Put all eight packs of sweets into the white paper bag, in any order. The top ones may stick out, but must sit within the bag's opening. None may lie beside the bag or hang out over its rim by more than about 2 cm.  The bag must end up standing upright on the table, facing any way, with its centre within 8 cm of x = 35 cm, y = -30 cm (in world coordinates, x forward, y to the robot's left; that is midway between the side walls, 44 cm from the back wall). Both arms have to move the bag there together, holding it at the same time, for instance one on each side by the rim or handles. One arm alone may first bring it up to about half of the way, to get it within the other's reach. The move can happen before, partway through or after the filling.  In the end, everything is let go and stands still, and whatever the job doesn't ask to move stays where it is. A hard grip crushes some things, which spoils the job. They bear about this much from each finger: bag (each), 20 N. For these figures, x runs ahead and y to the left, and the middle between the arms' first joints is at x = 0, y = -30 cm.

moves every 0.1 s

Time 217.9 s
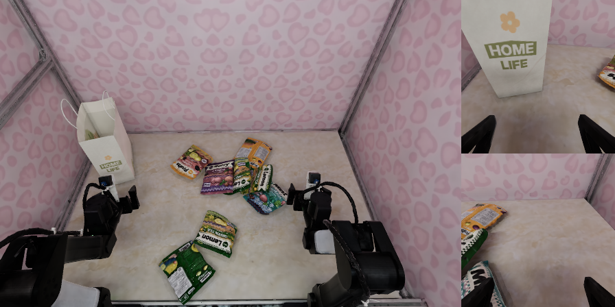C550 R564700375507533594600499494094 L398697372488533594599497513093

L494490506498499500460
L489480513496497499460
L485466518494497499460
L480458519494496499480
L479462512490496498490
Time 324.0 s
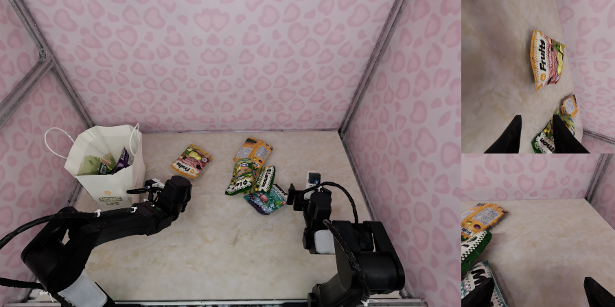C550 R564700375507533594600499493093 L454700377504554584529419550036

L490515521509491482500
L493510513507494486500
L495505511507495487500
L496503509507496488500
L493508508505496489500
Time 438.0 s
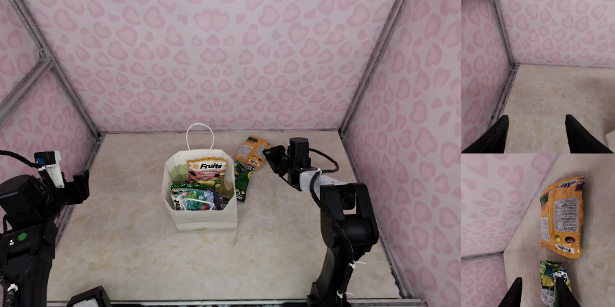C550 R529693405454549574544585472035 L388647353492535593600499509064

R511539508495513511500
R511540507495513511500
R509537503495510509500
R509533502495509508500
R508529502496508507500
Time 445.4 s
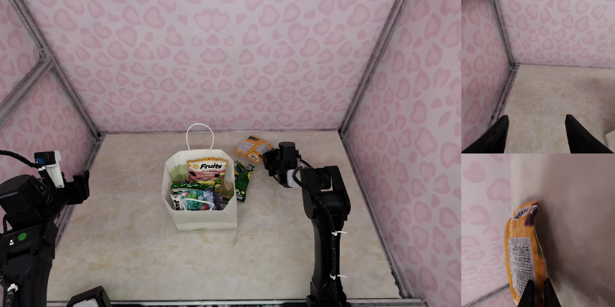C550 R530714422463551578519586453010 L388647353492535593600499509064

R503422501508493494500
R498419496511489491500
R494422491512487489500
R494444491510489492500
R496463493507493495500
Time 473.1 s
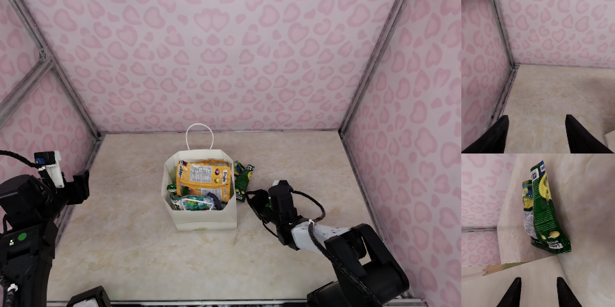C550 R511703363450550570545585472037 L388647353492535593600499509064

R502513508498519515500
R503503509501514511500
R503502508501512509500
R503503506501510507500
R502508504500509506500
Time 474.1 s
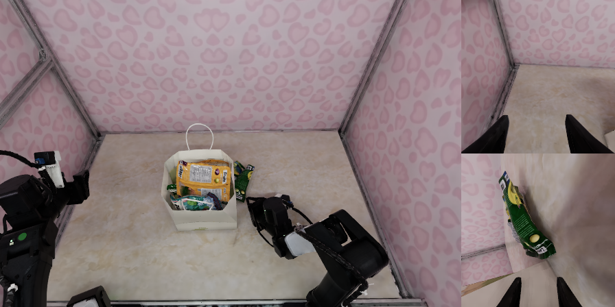C550 R511710363457547577524588459037 L388647353492535593600499509064

R502507502500506502500
R503504503500504501500
R502500504501503501500
R502500504501503501500
R502500504501503501500
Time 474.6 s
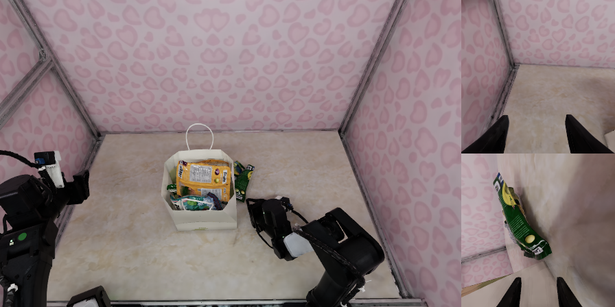C550 R511711363458547577522588458037 L388647353492535593600499509064

R502500504
R502501503
R501501502
R501500502
hold
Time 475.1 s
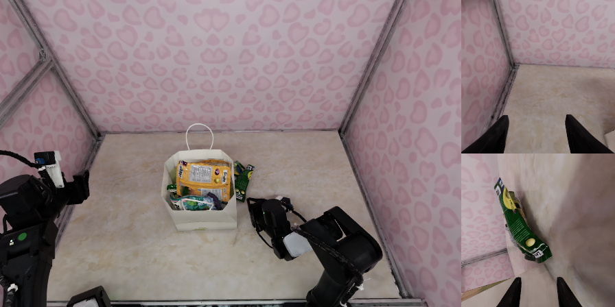C550 R512712363459547578521588458037 L388647353492535593600499509064

hold
hold
R505496514503496502500
R511493527506493504500
R509492525507493504500
R502486526510490505500
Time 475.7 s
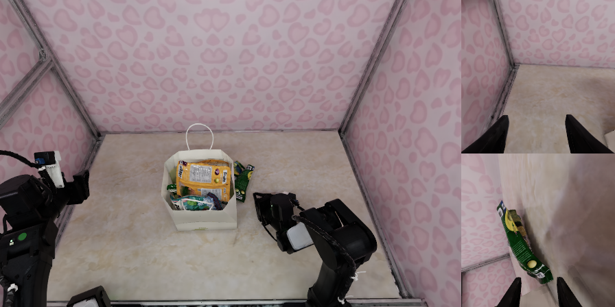C550 R518713370459545580518590459037 L388647353492535593600499509064

R495483523511487505500
R497484525511487505500
R498485518509490503500
R495487513508490502500
R494489511507490502500
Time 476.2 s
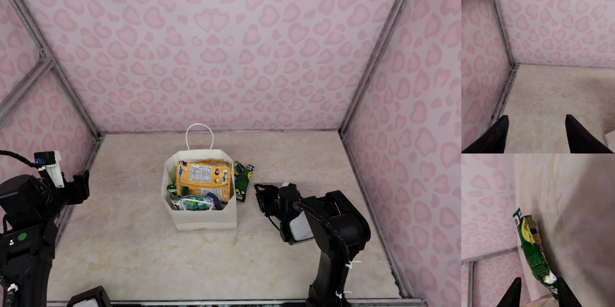C550 R519710378450536579516593468037 L388647353492535593600499509064

R495492513507491502500
R497493512506493502500
R497493510506493501500
R497492509506493501500
R498492509506494501500
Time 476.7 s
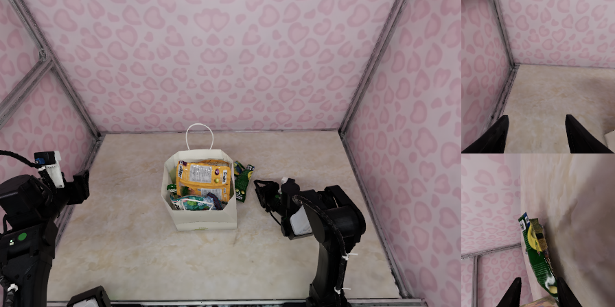C550 R519710382446531578515595473037 L388647353492535593600499509064

R498493509506494501500
R497494506505494501500
R497494504504495500500
R497494502503496500500
R496494501503496500500
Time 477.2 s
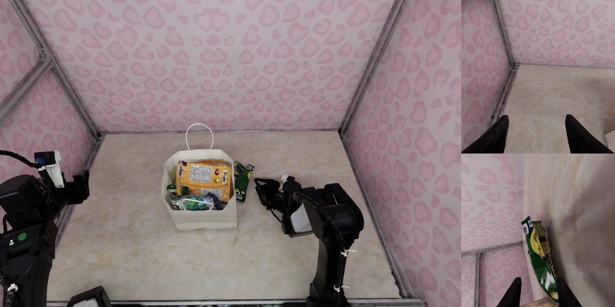C550 R519710384444529577515596475037 L388647353492535593600499509064

R497494502503497500500
R497494502503497500500
R498495501503498500500
R499498501
hold
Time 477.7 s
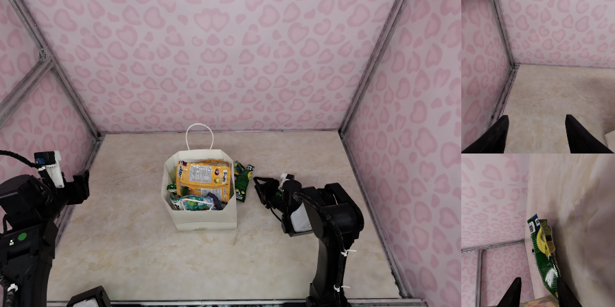C550 R518708384442527577515596478037 L388647353492535593600499509064

hold
hold
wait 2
R500501503499492500500
R500503506499484499500
R499505507499478499500
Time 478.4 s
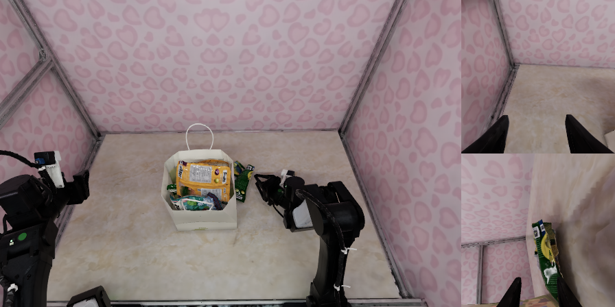C550 R520707388436524573516597482037 L388647353492535593600499509064

R495511503497473499500
R490515497495470499500
R489516494494469499500
R490515492494470499500
R491515490493471500500
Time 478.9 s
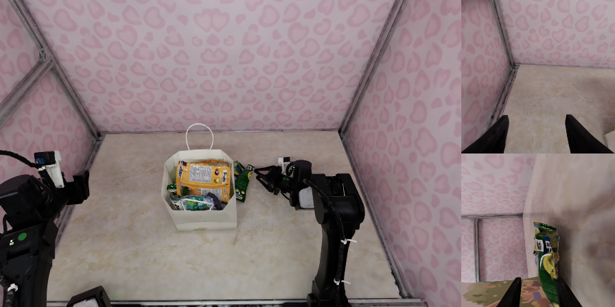C550 R519708394417525551523597491037 L388647353492535593600499509064

R489515489492475500500
R486515488492479501500
R481514488492486501500
R478513490492491501500
R482510490493495501500
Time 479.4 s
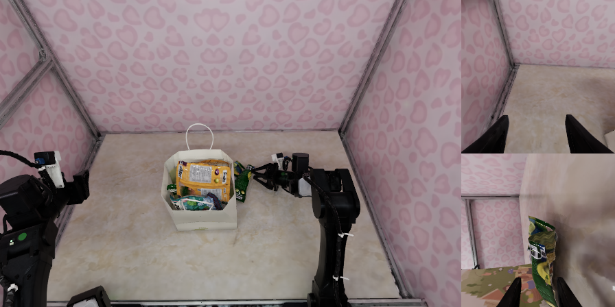C550 R516711394410526535525596493037 L388647353492535593600499509064

R481506494494496501500
R483504497495497501500
R484503500495499501500
R487504499495499501500
R489503499495500500500
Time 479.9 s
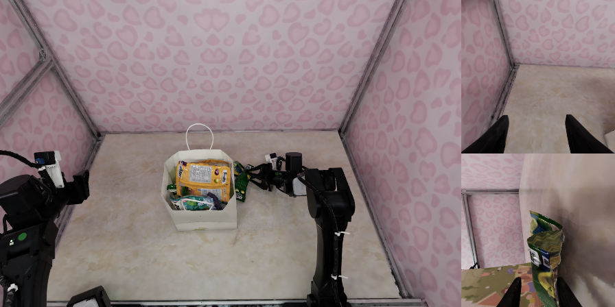C550 R511711394409526531525597492037 L388647353492535593600499509064

R490501501496500500500
R489500502496501500500
R488499502496501500500
R488500501496500500500
R490500501496500500500
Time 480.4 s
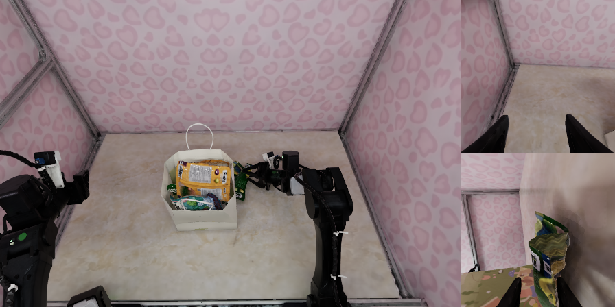C550 R508710395409526531525597492037 L388647353492535593600499509064

R493501500497500500500
R495503499496501500500
R496504498496501500500
R496504498496500500500
R496504497496500500500
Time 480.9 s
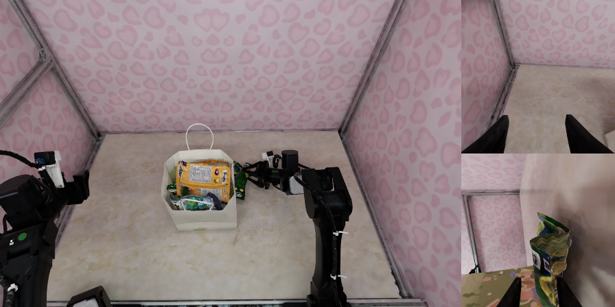C550 R508710396409526531525597491037 L388647353492535593600499509064

R496504497497500500500
R497503498497500500500
R498503498
R500502498
R500502499
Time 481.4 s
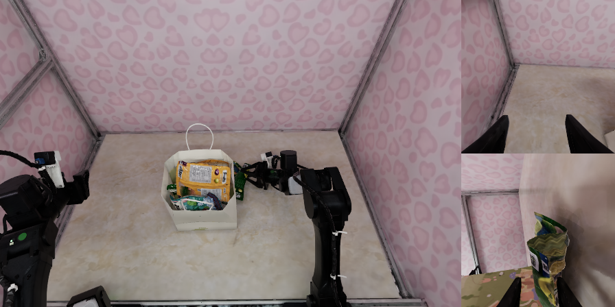C550 R507710395409527531525596489037 L388647353492535593600499509064

hold
hold
hold
hold
hold
R497497500500500500495
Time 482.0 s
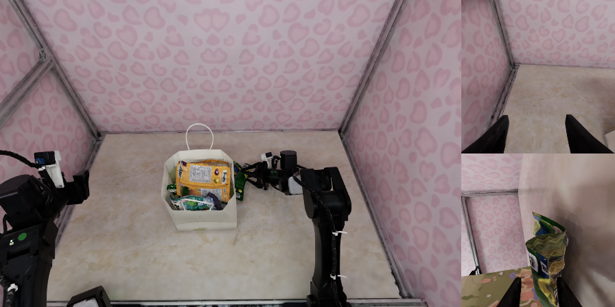C550 R507710395409527531525596489037 L388647353492535593600499509064

R495495501500500500495
R493492501500500500494
R492489503500500501494
R492487504501500501494
R492486506502500501494
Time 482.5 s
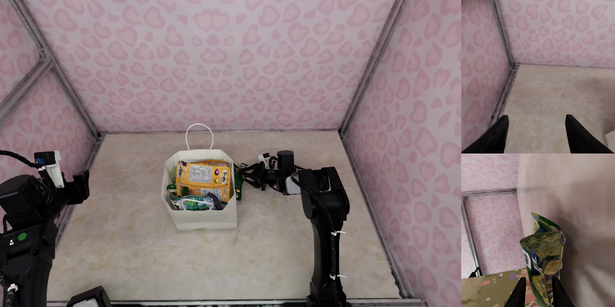C550 R504711394409528530525596486027 L388647353492535593600499509064

R493486506503500501494
R495486506503500501494
R497488505503500501494
R499488505503500501494
R499489504503500501494
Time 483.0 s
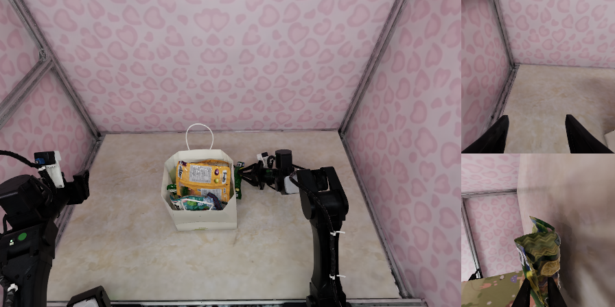C550 R503710395409528530525596485017 L388647353492535593600499509064

R499488504503500501494
R499488503503499501494
R498488502503499501494
R498489501503499501495
R499490501502499501500
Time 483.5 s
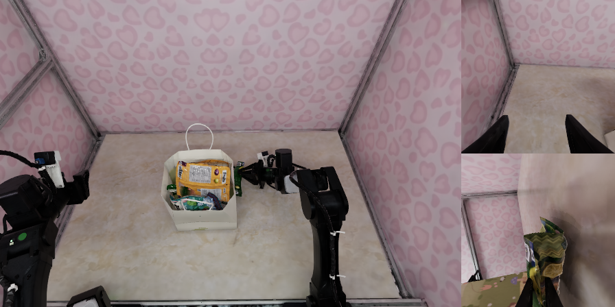C550 R503710396409528531525596486012 L388647353492535593600499509064

R499491500
R499492500
R499493499
R499493499
R499494499
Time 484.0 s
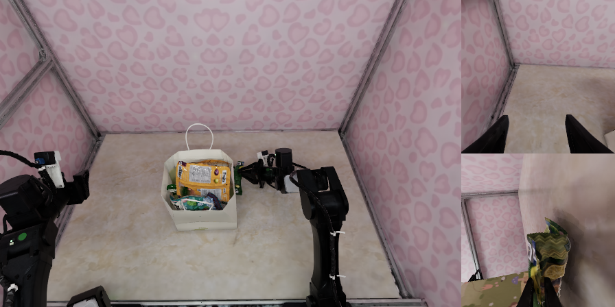C550 R503709396409528531525596487011 L388647353492535593600499509064

R499494499
R499496499
R499498499
hold
hold
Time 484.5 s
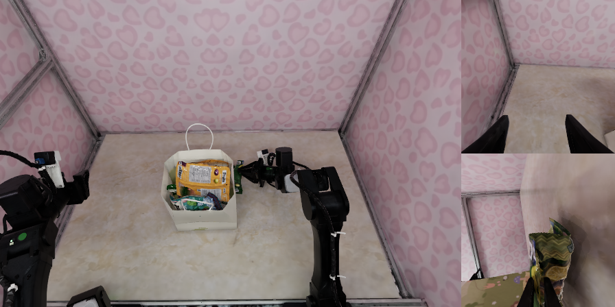C550 R503707396409527531525596488011 L388647353492535593600499509064

hold
R501495499
R502490499
R503485500
R504483500
R506482501
R508482502
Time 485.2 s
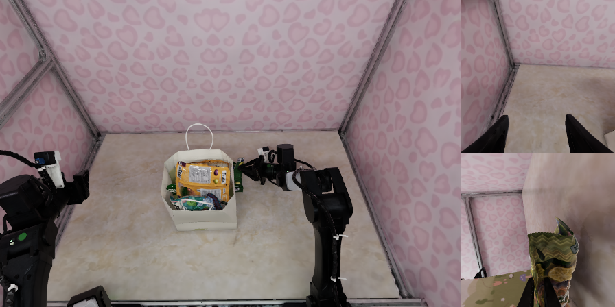C550 R503702396409528531525596488010 L388647353492535593600499509064

R509481502
R510482502
R509489502
R508497502
R507503502
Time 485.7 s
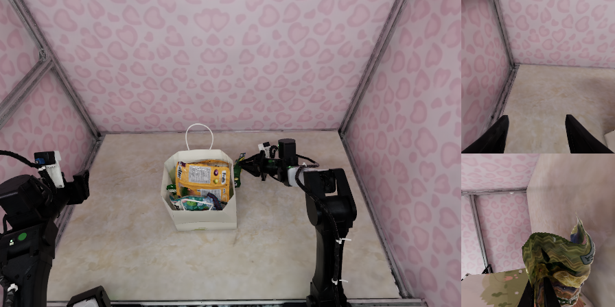C550 R504696396408527529524596488010 L388647353492535593600499509064

R507503503
R507502503
R507502503
R506502503
R505502504
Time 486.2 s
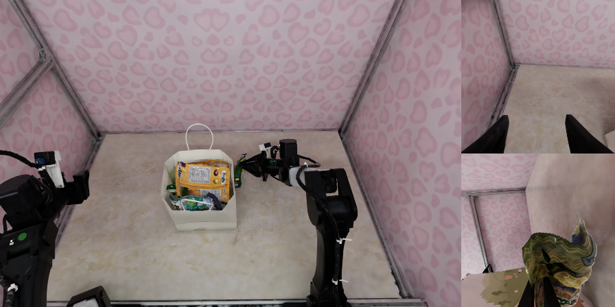C550 R505697396408527529524596487010 L388647353492535593600499509064

R503501504
R501501503
R501502502
R501503501
R501503501
R501503501
R500503501
R500503501
R500503501
R500503501
R500503501
R500503501
R500502501
